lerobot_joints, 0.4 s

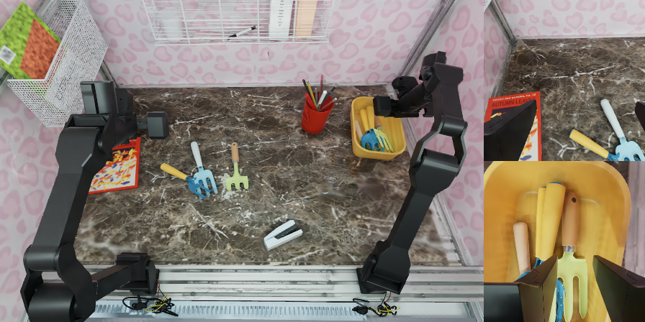R joints -20 134 127 -67 -10 -19, 497 -459 98, 32 7 -95, 0 -100 -7, 31. L joints -1 69 73 -45 -1 0, 347 300 272, 76 0 -65, -1 -100 -2, 85. Camera -105 23 813, 52 2 -86, 0 -100 -2
{"right_j1.pos": -20.4, "right_j2.pos": 134.1, "right_j3.pos": 127.1, "right_j4.pos": -67.0, "right_j5.pos": -9.9, "right_j6.pos": -18.7, "right_grip.pos": 36, "left_j1.pos": -1.1, "left_j2.pos": 69.2, "left_j3.pos": 72.8, "left_j4.pos": -44.6, "left_j5.pos": -0.9, "left_j6.pos": 0.3, "left_grip.pos": 99}

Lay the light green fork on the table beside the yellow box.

{"right_j1.pos": -19.2, "right_j2.pos": 138.8, "right_j3.pos": 123.9, "right_j4.pos": -59.3, "right_j5.pos": -9.1, "right_j6.pos": -16.5, "right_grip.pos": 37, "left_j1.pos": -1.1, "left_j2.pos": 69.2, "left_j3.pos": 72.8, "left_j4.pos": -44.6, "left_j5.pos": -0.9, "left_j6.pos": 0.3, "left_grip.pos": 99}
